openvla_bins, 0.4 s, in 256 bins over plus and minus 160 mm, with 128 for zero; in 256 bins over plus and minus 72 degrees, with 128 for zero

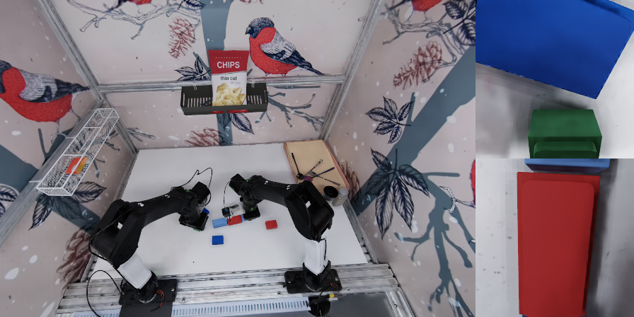R 51 260 896, 0 65 76, -23 -74 63, 31. L -182 299 869, 2 67 74, 95 21 -21, 56. Camera 871, -2 -66 -75

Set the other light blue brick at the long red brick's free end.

128 129 128 128 128 128 56 128 128 128 128 128 128 158
